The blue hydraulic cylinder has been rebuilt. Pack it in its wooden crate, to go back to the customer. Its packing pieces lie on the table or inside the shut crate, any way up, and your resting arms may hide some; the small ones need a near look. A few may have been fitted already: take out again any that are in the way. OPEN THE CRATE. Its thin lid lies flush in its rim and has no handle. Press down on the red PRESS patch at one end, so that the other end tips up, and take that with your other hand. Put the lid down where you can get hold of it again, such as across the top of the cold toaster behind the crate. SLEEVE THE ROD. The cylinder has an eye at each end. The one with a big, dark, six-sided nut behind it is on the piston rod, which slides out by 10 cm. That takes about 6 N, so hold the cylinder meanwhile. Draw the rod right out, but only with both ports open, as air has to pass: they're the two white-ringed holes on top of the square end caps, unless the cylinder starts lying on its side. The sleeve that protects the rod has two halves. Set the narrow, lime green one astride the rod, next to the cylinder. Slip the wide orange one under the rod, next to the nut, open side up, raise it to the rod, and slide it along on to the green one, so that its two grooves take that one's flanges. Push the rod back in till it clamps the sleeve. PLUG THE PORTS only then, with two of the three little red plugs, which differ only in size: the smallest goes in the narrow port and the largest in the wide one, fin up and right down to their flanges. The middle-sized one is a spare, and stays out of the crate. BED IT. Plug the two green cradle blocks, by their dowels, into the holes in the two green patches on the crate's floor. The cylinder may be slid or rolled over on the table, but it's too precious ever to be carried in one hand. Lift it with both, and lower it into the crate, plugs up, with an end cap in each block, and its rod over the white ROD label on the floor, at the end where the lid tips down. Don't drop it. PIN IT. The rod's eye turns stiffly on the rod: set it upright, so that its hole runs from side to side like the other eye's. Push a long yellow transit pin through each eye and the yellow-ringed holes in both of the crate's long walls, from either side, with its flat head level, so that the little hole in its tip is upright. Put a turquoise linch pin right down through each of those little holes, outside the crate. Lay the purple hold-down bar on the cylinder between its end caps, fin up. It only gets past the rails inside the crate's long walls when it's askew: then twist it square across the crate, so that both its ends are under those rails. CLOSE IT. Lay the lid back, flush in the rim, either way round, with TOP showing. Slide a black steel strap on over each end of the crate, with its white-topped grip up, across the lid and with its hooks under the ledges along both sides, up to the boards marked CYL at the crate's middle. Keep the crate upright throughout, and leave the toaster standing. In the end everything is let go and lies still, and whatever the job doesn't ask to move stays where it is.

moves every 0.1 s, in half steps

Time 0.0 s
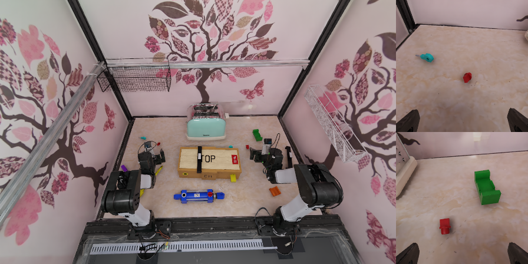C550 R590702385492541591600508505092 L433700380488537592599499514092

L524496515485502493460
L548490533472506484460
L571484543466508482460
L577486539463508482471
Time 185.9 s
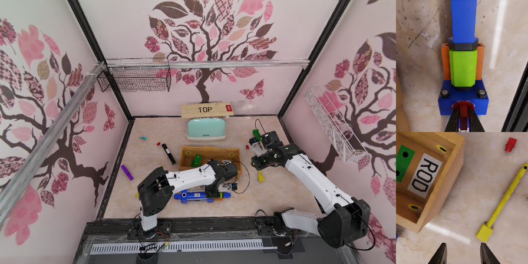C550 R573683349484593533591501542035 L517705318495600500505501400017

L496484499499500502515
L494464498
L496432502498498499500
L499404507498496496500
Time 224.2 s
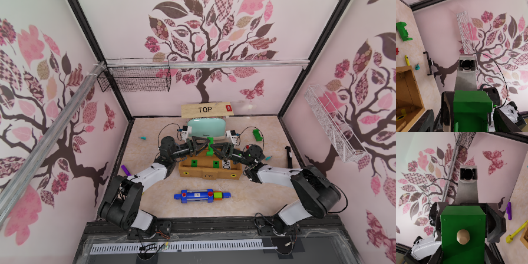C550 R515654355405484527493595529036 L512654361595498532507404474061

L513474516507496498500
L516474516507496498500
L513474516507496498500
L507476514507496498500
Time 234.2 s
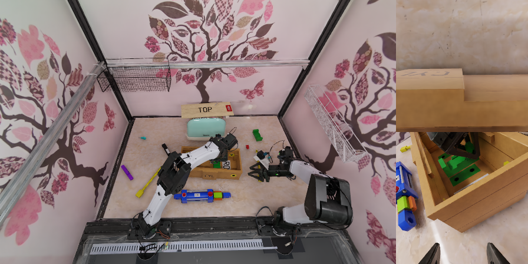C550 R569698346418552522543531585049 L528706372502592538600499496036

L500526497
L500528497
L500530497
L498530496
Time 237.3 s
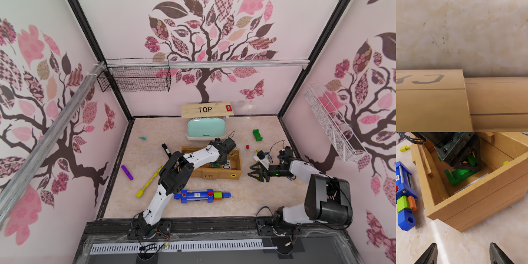C550 R569698346418552522543531585058 L528714371503593537600499495043

R500500500498500499507 L502500501500500500509
hold
hold
hold
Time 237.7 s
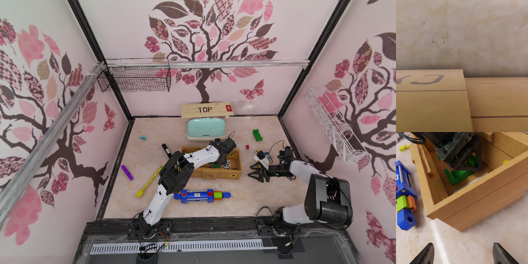C550 R569699346418553522543531585061 L528714371502593537600499495047

R510500529495506493500 L503490500
R522502558489512485500 L501484498
R531502581487516478500 L501476498
R524500562490512481500 L501476498
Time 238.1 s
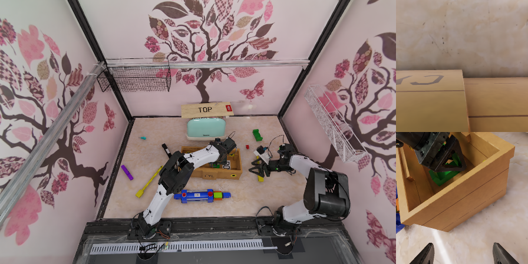C550 R573699354423559524550532581061 L528714372503593537600499495047

R524504559490514481500 L501472496
R525508563485516480500 L501472493
R531508581485520477500 L499468492
R524504562489516483500 L502466494
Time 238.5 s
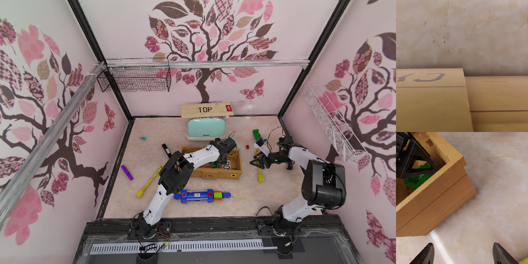C550 R578700364431568526559531575061 L528713371502593536600500495047

R524504559490518481500 L504450493
R524506565488520480500 L504434493
R530506583488524477500 L502422491
R523504563491520482500 L501428490504500495500
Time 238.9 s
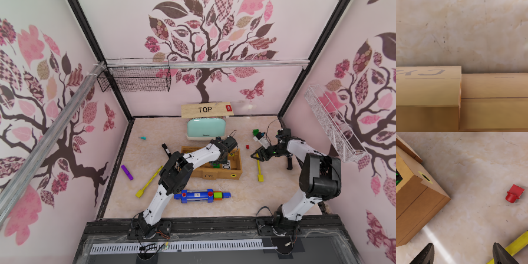C550 R582700375441575528568529567061 L528710371501593536600500495047

R525504560493522484500 L498438490504500495500
R527504567494524482500 L498448493505500497500
R532504587494526479500 L500454494505500497500
R523502566496520483500 L501454496505500494500
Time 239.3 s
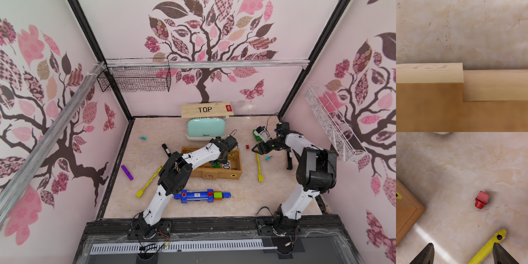C550 R586701385451581532577524558061 L528708370501594535600501495047

R523502563497522485500 L503454497507500495500
R524502567497526485500 L503458500507498495500
R527500583500528482500 L502472501
R529498593501532480500 L499490502
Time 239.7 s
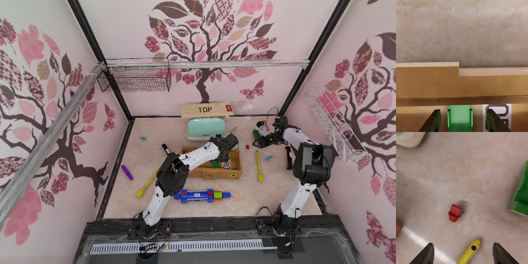C550 R591701396461585535585519548061 L529702369504593538600498495047

R531498591503534481500 L496502502
R529498587504532483500 L496506502
R530498585504534483500 L496506502
R527498583506532484500 L497504503
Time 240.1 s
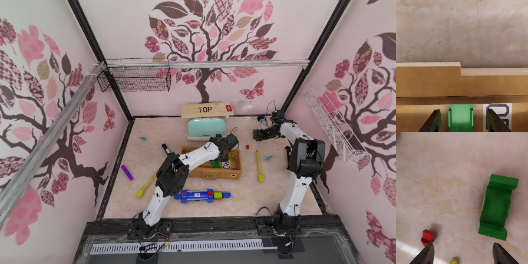C550 R595702409474588541593511535061 L528702369503592538600498496047

R524496577507530485500 L499504502
R516496555506524490500 L497506500
R514496546505520491500 L500506500
R511494543506518492500 L498506499
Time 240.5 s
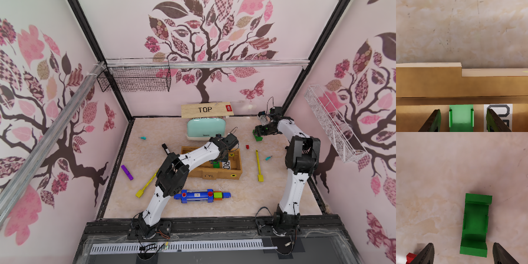C550 R599702416484588544597506524061 L528702370503592538600498496047

R510494545508516491500 L498506499
R506494539506514492500 L498506499
R505494535508512494500 L498506499
R503494534507510495500 L498506499
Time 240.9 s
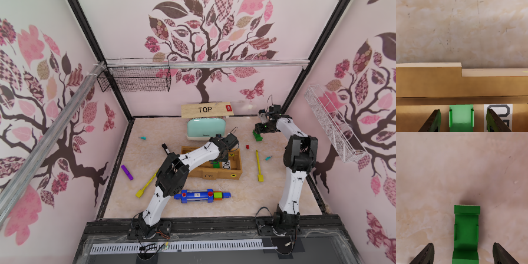C550 R600701420489588546598503518061 L528702370503592538600498496047

R504494532507510495500 L498506499
R502494535508510494500 L498506499
R501494530507508495500 L498506499
R498496524507506495500 L498504499
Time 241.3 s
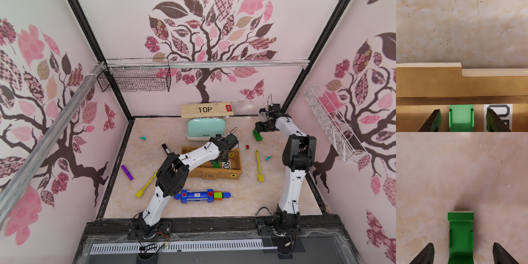C550 R602701423492588547599501515061 L528702370503592538600498496047

R496496520505504497500 L498504499
R494496516507502498500 L498504499
R493496518507502498500 L498504499
R493496518507502498500 L498504499
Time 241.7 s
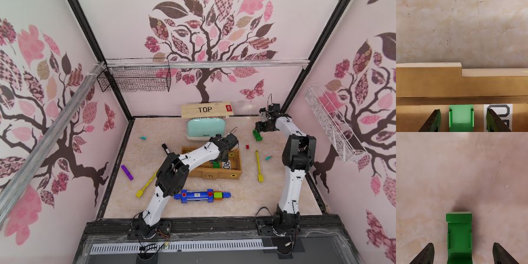C550 R602701423493588547599500514061 L528702369503592538600499496047

R493496518507500498500 L498504499
R494496516
R497496513
R499494510
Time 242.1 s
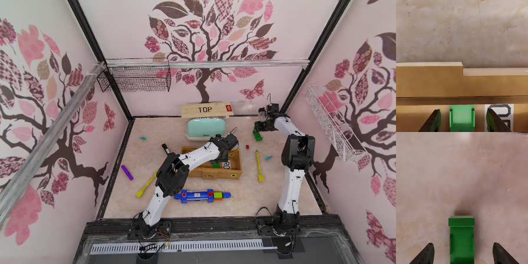C550 R601701424494587549599500514061 L528702369503592538600499496047

R502494507
R500496503
hold
hold
